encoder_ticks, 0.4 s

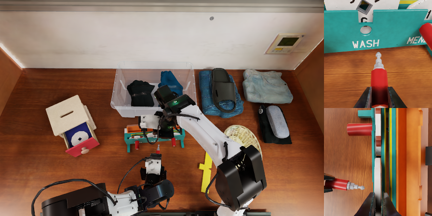R joints 30 109 89 -60 -21 -63, 316 5 132, -4 39 -92, 100 9 -1, 6. L joints -71 100 25 32 -53 -44, 230 0 50, 89 -14 -43, -10 -99 10, 16. Camera 60 -15 820, 47 -1 -88, 0 -100 1
2389,3287,3065,1362,1813,1327,6,1237,3186,2328,2411,1441,1547,16

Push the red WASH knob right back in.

2389,3297,3037,1390,1814,1333,0,1222,3173,2403,2243,1351,1331,1
